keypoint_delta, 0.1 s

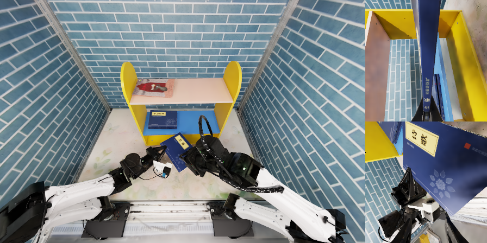R 14 519 216, -63 69 35, 55 72 -42, 42. L -88 590 309, 67 15 73, -11 99 -10, 5. Camera 801, 1 77 64, 100 -1 0

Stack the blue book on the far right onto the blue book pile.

R473489503516450559494476554 L484480475464498528462509528
